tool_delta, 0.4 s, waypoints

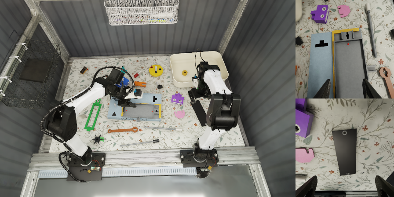R 282 854 483, 10 99 -6, 97 -9 22, 93. L -94 824 458, 65 76 -2, -14 9 -99, 46. Camera 959, -2 86 50, 100 3 0

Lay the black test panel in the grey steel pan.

R478508537510480490500 L498450461509522521535
